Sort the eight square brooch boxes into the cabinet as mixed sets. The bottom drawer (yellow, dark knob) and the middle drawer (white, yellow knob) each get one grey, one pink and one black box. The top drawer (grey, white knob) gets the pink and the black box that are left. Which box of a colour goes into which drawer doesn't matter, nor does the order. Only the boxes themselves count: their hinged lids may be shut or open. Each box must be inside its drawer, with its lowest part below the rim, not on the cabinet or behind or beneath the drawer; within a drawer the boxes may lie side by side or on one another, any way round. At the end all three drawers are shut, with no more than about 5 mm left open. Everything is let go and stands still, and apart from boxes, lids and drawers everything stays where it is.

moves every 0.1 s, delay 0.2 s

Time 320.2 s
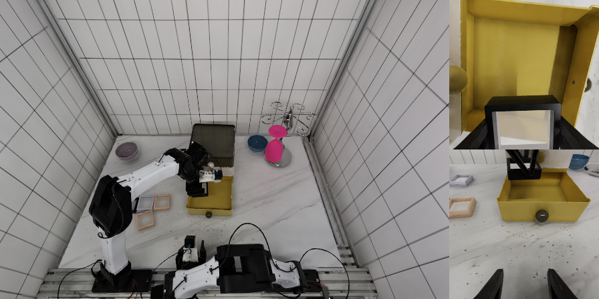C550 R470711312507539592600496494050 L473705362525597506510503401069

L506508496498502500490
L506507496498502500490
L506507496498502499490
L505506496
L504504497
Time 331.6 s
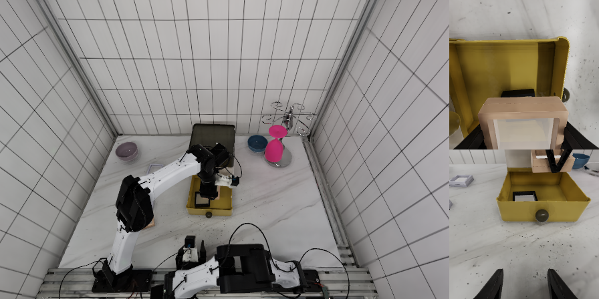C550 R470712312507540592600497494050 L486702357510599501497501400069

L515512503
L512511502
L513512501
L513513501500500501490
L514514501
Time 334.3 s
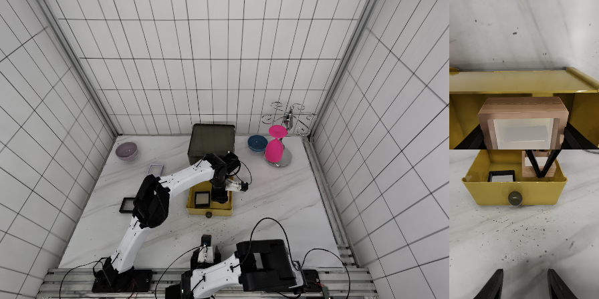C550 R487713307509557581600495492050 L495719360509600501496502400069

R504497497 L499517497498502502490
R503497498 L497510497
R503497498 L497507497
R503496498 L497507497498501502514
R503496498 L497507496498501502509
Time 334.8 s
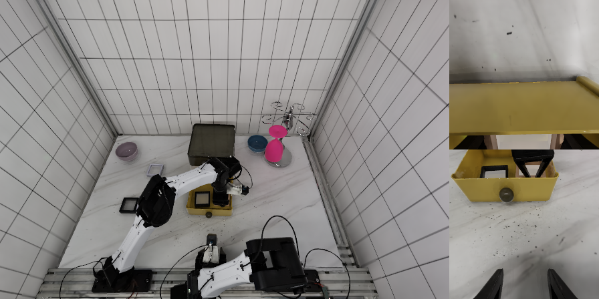C550 R488713306509559580600496492050 L496724360508600500496501400069

R502496499 L497506496498501502505
R501498499 L497505497
L498504498
L498503498
L499503498
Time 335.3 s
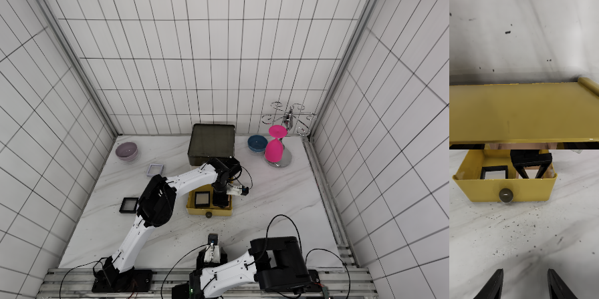C550 R488712306508560579600497493050 L495724360507600500496500400077

L499501499
hold
L496495496499501501500
L493489494498501502500
L491474493498500501500
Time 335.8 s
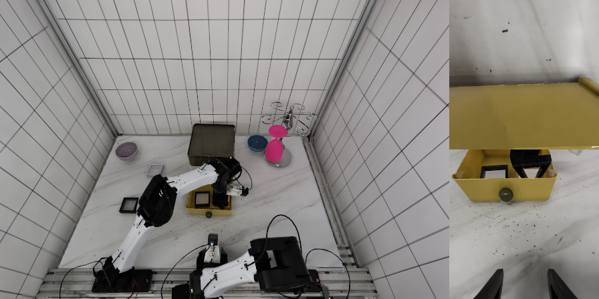C550 R488712306508560579600497493050 L495725360507600499495499400077

L491459494
L494451496500499498500
L496439499503496492515
L495431499505493488515
L494431497505491486508
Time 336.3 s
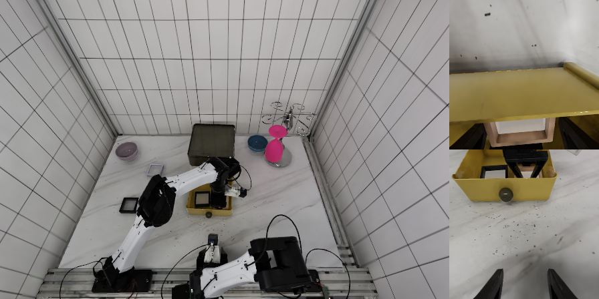C550 R488712306508560579600497493050 L492720357503600495495495400083

L488438493504485483500
L482448490503480481500
L475459486503476480500
L475463486505475477500
L478466487507474476500
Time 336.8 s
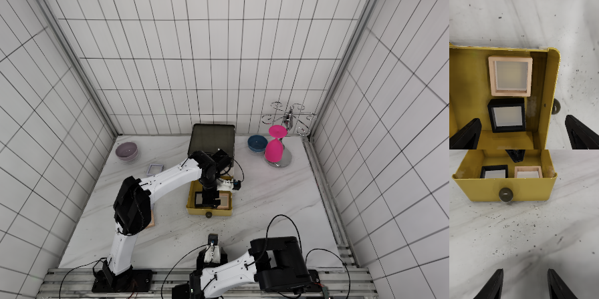C550 R488712306508560579600497493050 L484703350516599499508498400091

L479468488508474477500
L490472496507480480500
L488474497508480481500
L483476497508479482500
L485480497506483485500
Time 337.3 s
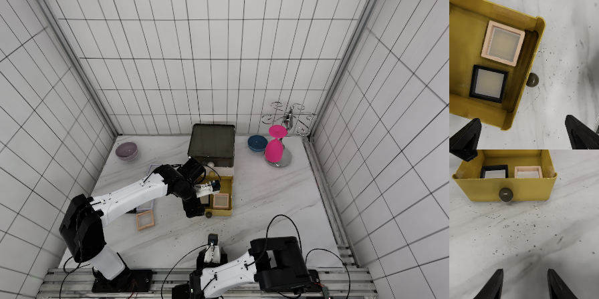C550 R488712306508560579600497493050 L473698341532594510533499406091

L480479508507481487500
L476483518508480488500
L477488516506483491500
L477489523505484493500
L479489532506484495500
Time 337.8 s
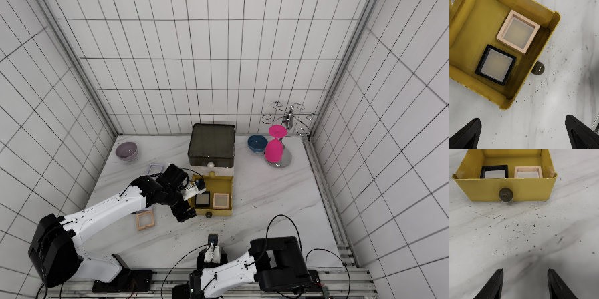C550 R488712306508560579600497493050 L462697339536591520552498415091

L473494538505482496500
L481495529504487497500
L482498530503487498500
L480499534503486499500
L474499541503483499500
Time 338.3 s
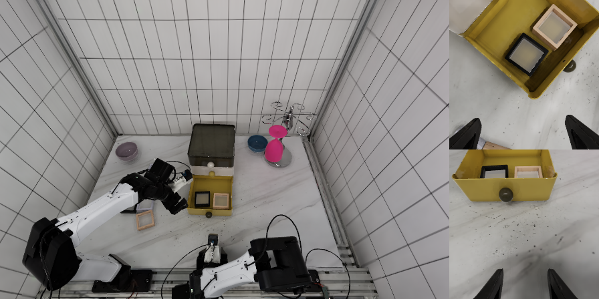C550 R488712306508560579600497493050 L454698348534591526565498424091

L480493538505486498500
L481490539506486498500
L480490541506485498500
L474492547505483499500
L479492539505485499500
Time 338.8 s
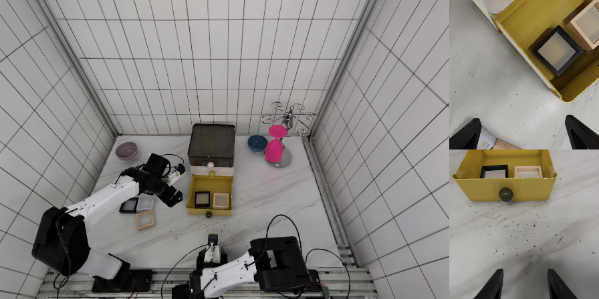C550 R488712306508560579600497493050 L444702358527592527576497436091

L479492538505485499500
L477492539505485499500
L471494545504482499500
L476493537505485499500
L477493536505485500500
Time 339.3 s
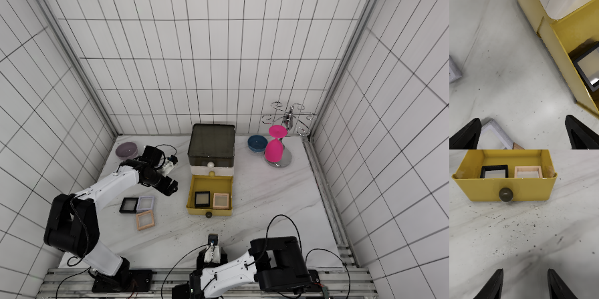C550 R488712306508560579600497493050 L435706370520593529586497450091

L476493538504484500500
L470495545503482500500
L474495535503485500500
L474496531502485500500
L474496532502485500500
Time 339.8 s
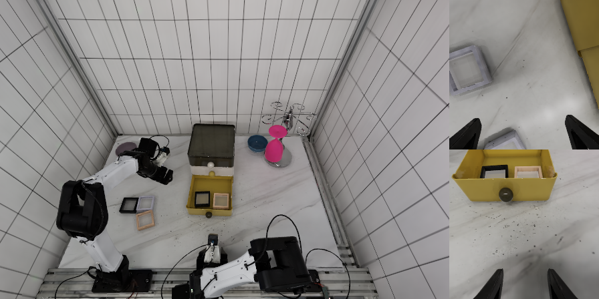C550 R488712306508560579600497493050 L426708383514594531594497465091

L471496540503483500500
L473496533503485500500
L477500527503487500500
L481500524503489500500
L482501525503489500500
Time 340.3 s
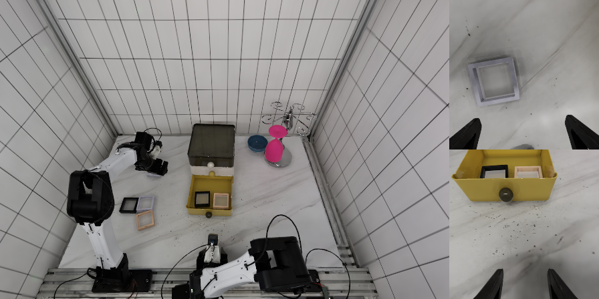C550 R488712306508560579600497493050 L418711392510595531598497479091

L482500524503490500500
L484498521504491501500
L486496518504492501500
L488494517504493501500
L489492516505494500500
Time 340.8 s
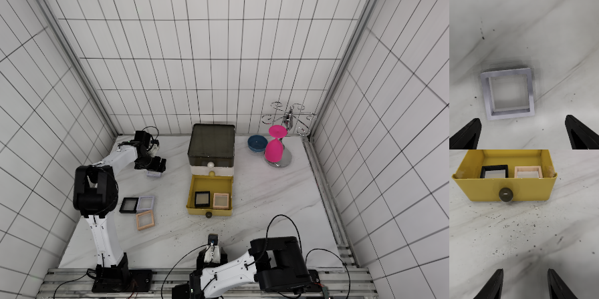C550 R488712306508560579600497493050 L414716398507595530599497486091

L489493515504494500500
L489495513504495500500
L490497515504495500500
L490497514504495500500
L491493514505495500500
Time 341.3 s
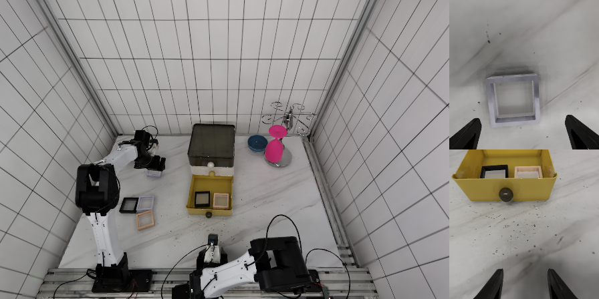C550 R488712306508560579600497493050 L413718399507595529599497488091

L492490513505496501500
L493488513506496501500
L493488513506496501500
L493489512505496500500
L494489511505497500500
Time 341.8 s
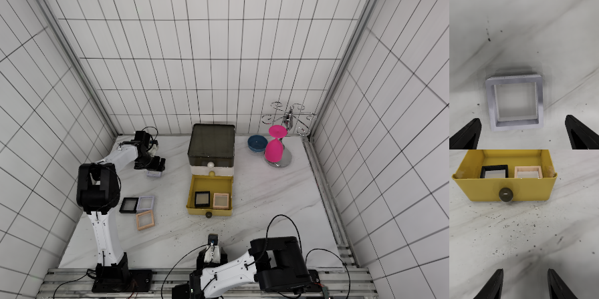C550 R488712306508560579600497493050 L412719400507595529599497489091

L495492508504497500500
L498496504
L500498501
hold
hold
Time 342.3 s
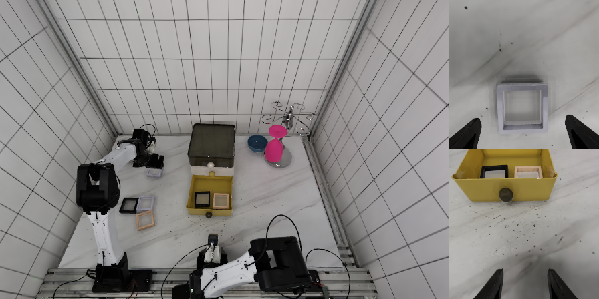C550 R488712306508560579600497493050 L411717403505594533600497492091

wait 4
L501504501
L501508504502501500500
L501515503
L501523501
L500528498
L500529498
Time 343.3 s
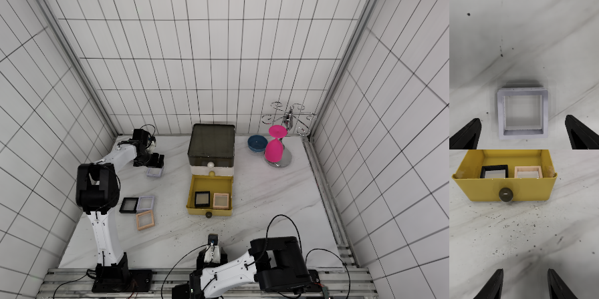C550 R488712306508560579600497493050 L411718404505593536600497492091

L500529498
L500528497497501500500
L500525497
L500523496
L499522495497501500500
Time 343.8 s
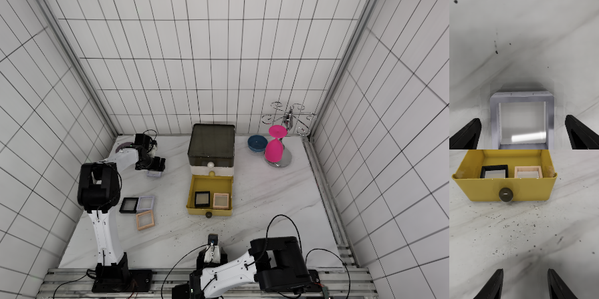C550 R488712306508560579600497493050 L411724405505593537600497492091

L499523494497501501500
L499521494497500501466
L499520493496500501466
L500517494496501500482
L500516494496501500490
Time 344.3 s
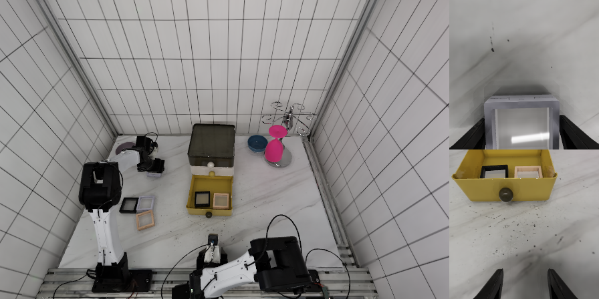C550 R488712306508560579600497493050 L411727404505593537600497492069

L503501488495502500490
L506486483494503500490
L516467473497507500490
L525448466500510500490
L537439460505514499490
L545441457507517499490
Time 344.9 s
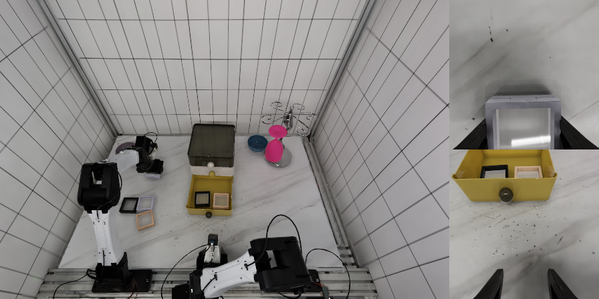C550 R488712306508560579600497493050 L412722399506594534600497491069

L547453450505518498490
L546462447503518498490
L544465447502517498490
L544463447503517498490
L544462448503517497490
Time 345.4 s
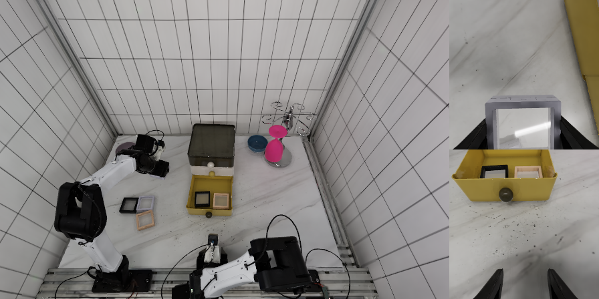C550 R488712306508560579600497493050 L430699382515589543596498471069

L543462448503517497490
L541474456501516498490
L540486463499514499490
L539495469497513500490
L527499478497509501490
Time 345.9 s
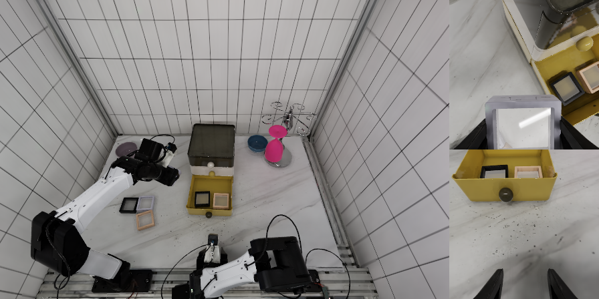C550 R488712306508560579600497493050 L448684366527585545587499451069

L528504487497508502490
L531508494496508502490
L539514498495510503490
L533516497495509503490
L531520498495508504490
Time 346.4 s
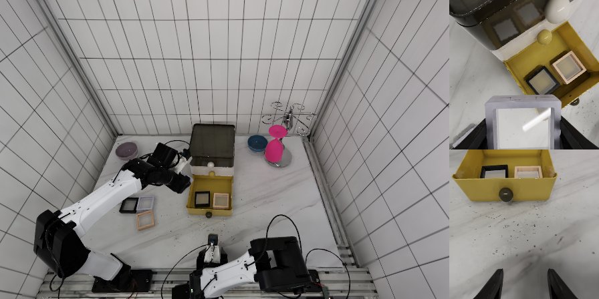C550 R488712306508560579600497493050 L461686361531587538579498439069

L531520500495508504490
L537523503495509505490
L530521502496508504490
L523523500497507504490
L518521500498506503490
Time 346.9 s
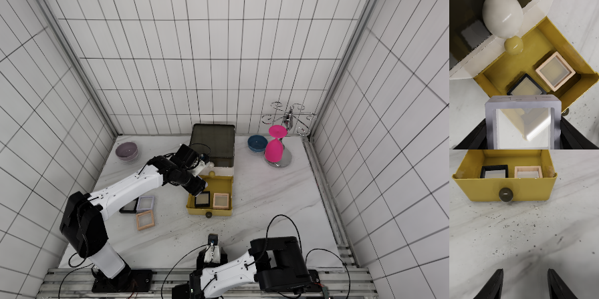C550 R488712306508560579600497493050 L474694361530591528573497431069

L519519503499506502490
L519517504499506502490
L517514504500505501490
L514511503500505501490
L512509502500504501490
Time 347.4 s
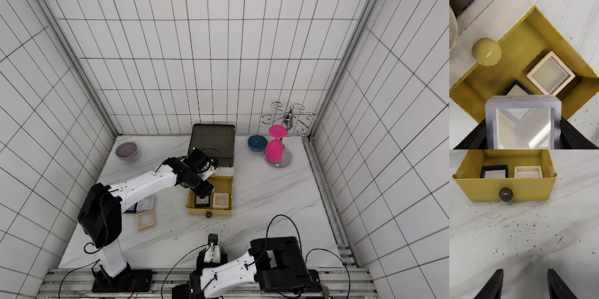C550 R488712306508560579600497493050 L479702361528593523570497429069

L510507502500504501490
L508508501500504501490
L507509500500503501490
L506511499499503501490
L506512498499503502490
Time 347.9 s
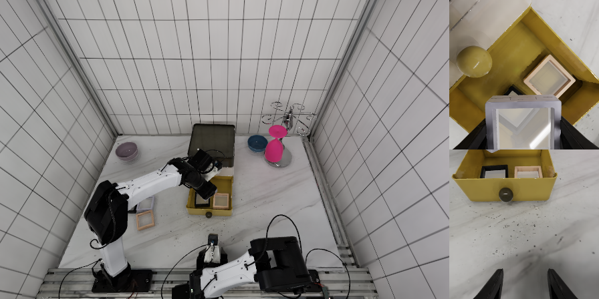C550 R488712306508560579600497493050 L481704361528593522569497428069

L505510498499503502490
L504508498499503502490
L504506499
L503505499
L503505499
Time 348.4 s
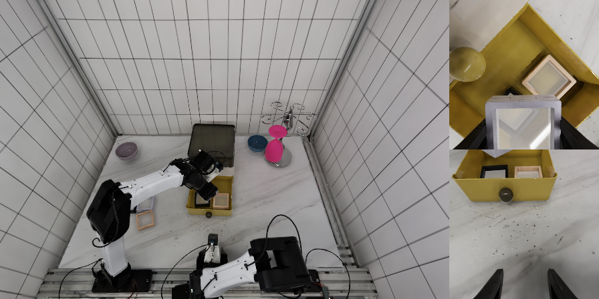C550 R488712306508560579600497493050 L482706361527594522569497427069

L503504499
L502502500
hold
hold
hold
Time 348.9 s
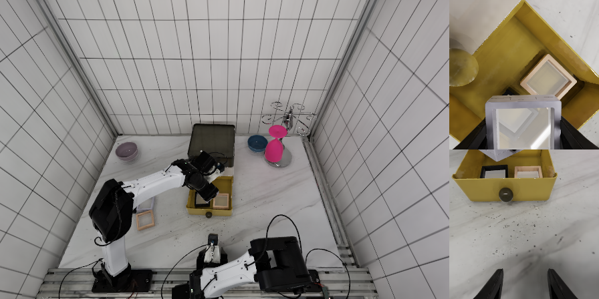C550 R488712306508560579600497493050 L482707361527594521567497426069

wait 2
L502504502501500499490
L504509505502500498490
L505518505
L504528504
L501533500
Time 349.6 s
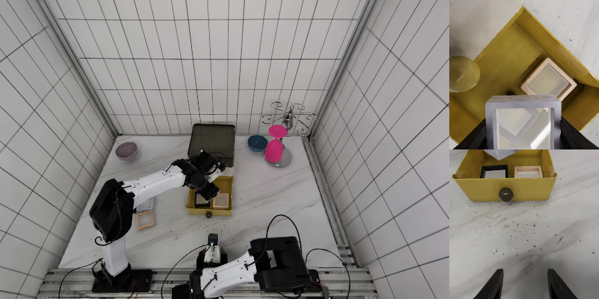C550 R488712306508560579600497493050 L484708363529593523567498426069

L500533499
L499523498499500501490
L499516498
L499509498
L498507496
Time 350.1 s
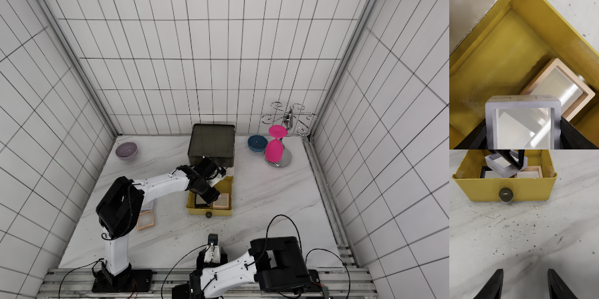C550 R488712306508560579600497493050 L484718363528594521567497426069

L497507496499500501514
L496507495499500502513
L496506495499500502510
L497506495
L497506495
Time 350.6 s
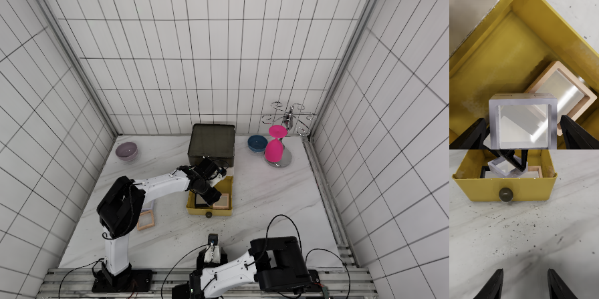C550 R488712306508560579600497493050 L485718363528593522567498425081

L498504497
L498502498
hold
L496495496498501501500
L493490492497502502500
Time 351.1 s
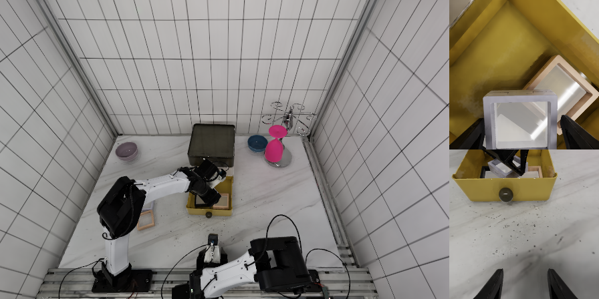C550 R488712306508560579600497493050 L484719362527594521566498425081

L486478487496504502511
L480466484497506502511
L477453483498508500506
L483457486499507499500
L478462485499508499500
L474466482498509499500
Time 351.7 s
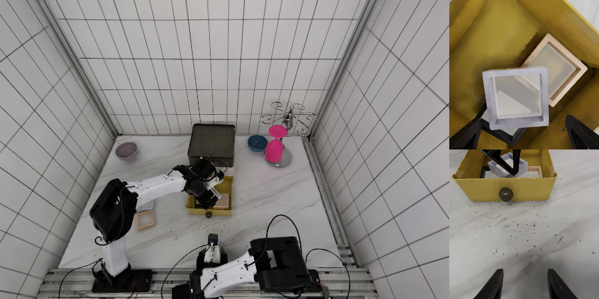C550 R488712306508560579600497493050 L478711357525595517561498421091

L470463479498511499500
L475468482499508498500
R495501504500498500500 L474472479499510499500
R490502507500497501500 L469478475498512499500
R486503511500495501500 L463478472497514499500
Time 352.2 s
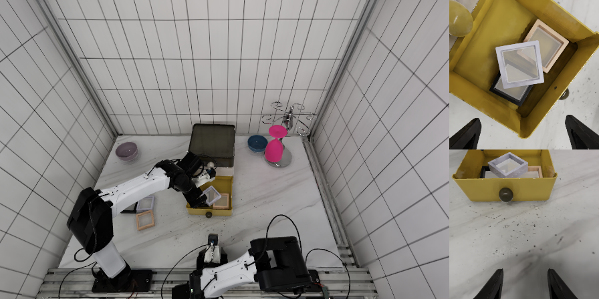C550 R488712306507560579600497493050 L470700352527595515553499415091

R488502510500496501500 L471479478498511499500
R486503522501497501500 L472481478498513498500
R483503533502497501500 L471485475498514499500
R480505542502497501500 L463485471497515499500
R482503536503497501500 L469484475498513499500
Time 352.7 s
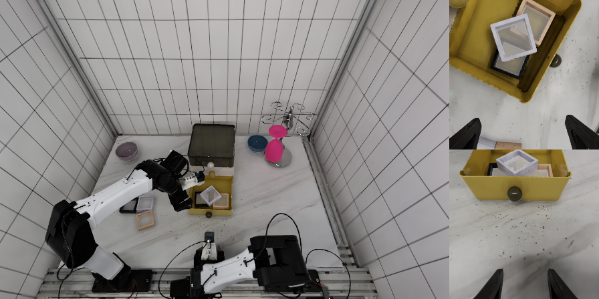C550 R484714311504562579600497497050 L458695345528596510542498409091

R483504535503497501500 L468486479499515499500
R486507536503498500500 L464491482499516499500
R488510542 L457494483498517500500
R491508533 L469493485499514499500
R493505522502500500500 L472496490499514499500
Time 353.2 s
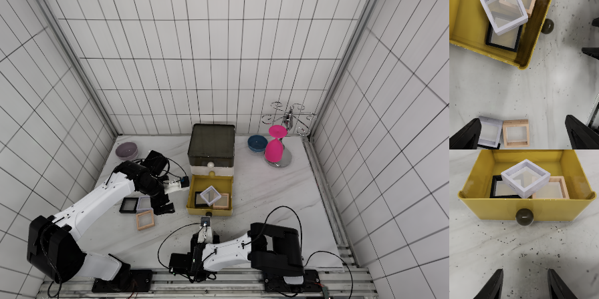C550 R480716325505561579600498496050 L442692341527596507529499404091

R495504512501500500500 L469500495499513500500
R498504510501501500500 L462503499499513501500
R498503509 L469503499499511500500
R498502508 L471506500498511501500
R497502506 L470507502497511501500
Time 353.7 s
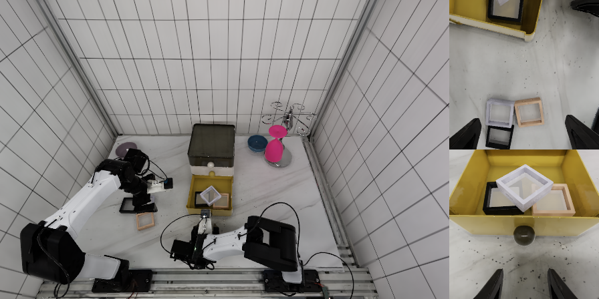C550 R481718331507561579600496495050 L427693343525597506518502402091

R497502505 L464509505497510502500
R498502505 L471505505498509501500
R498502504 L470503508500510502500
R498502504 L468503510501510502500
R499501503 L462505512501509503500
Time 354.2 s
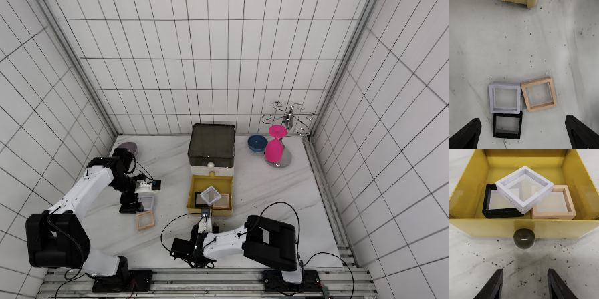C550 R480718332506560579600496495050 L415698346522597502509500400091

L469504509501508502500
L471508510502508502500
L471512512502507502500
L468517514502506503500
L472514513502505502500
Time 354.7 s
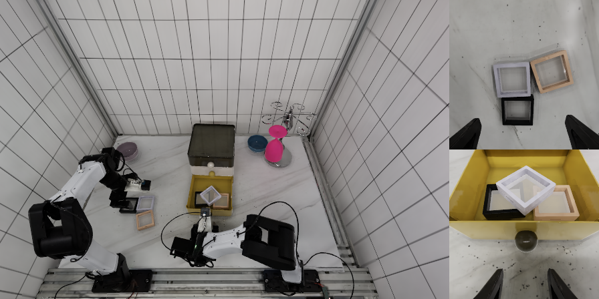C550 R480718332506560580600497495050 L402703351518598501502500400091

L478514510502505502500
L483512507501503501500
L486513505
L489513502
L491511500
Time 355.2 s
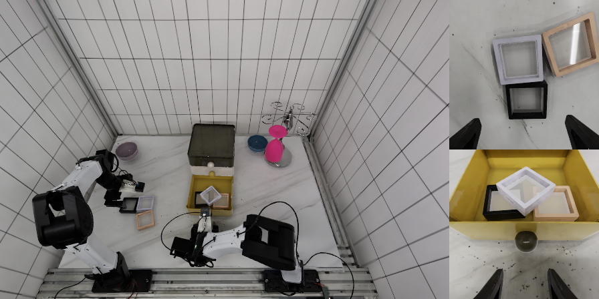C550 R480718332506560580600497495050 L392710355515599501498502400091

L493510497
L494508496498501499500
L496506495497501499500
L499506493496500498500
L501506490495498497500
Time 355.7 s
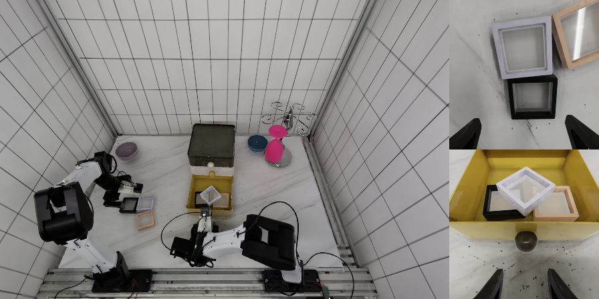C550 R480718332506560580600497495050 L389714357514599502496502400091

L501506488495497496500
L501505489495497497500
L501503491496498497500
L502501493496498497500
L502500493497498497500
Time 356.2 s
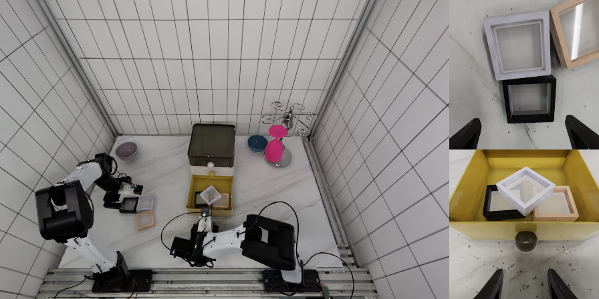C550 R480718332506560580600497495050 L389716356514599500497500400091

L502500493497498497500
L502499493497498497500
L502499493497498497500
L503499494497499497500
L503499495498499498500
L503499498
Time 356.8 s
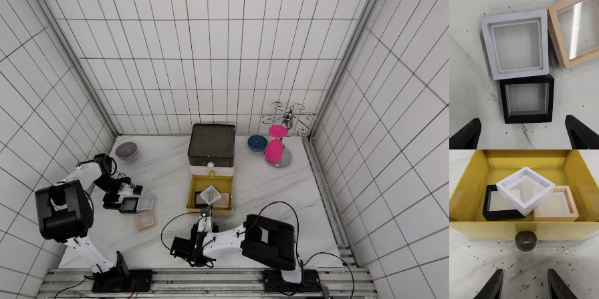C550 R480718332506560580600497495050 L389717354515599498498498400091

L502499500
hold
hold
hold
hold
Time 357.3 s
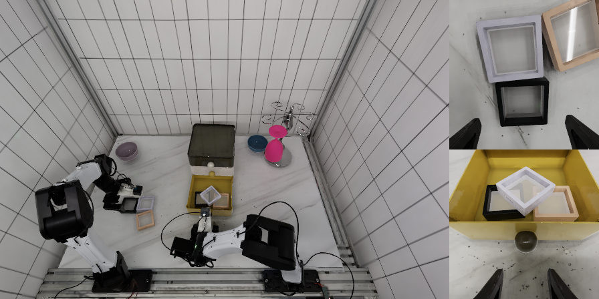C550 R480718332506560580600497495050 L390716353517599497498497400091

R497500503
R495500507500499501500
R494501517501498501500
R493503526502497501500
R495505531502497501500
R495506533503497500500
R492503534505497500500
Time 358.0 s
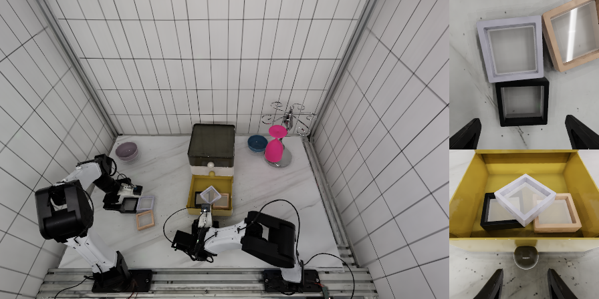C550 R481718340507559581600497494050 L390716353517599497499497400091

R490500535507496501500
R490497540510496501500
R491494545512497502500
R491493537511497502500
R491492538511497502500
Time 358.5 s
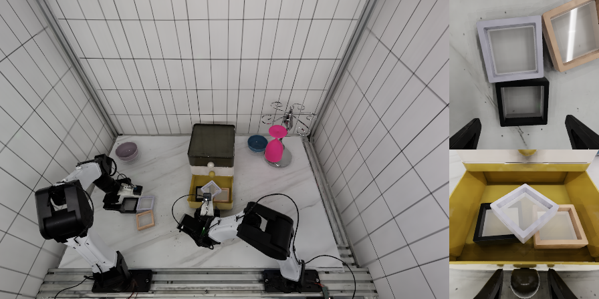C550 R481720354507553585600496494050 L390716353517599497499497400091

R492491540512497502500
R493492535510498502500
R494493537510498502500
R494493534510498502500
R492493532510498502500
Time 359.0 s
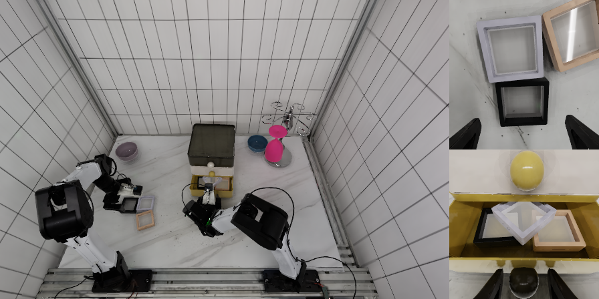C550 R483720368508544590600495494050 L390716353517599497499497400091

R492493530509498503500
R490490527508498504500
R489489524507498504500
R488489520506498505500
R488491517505498505500
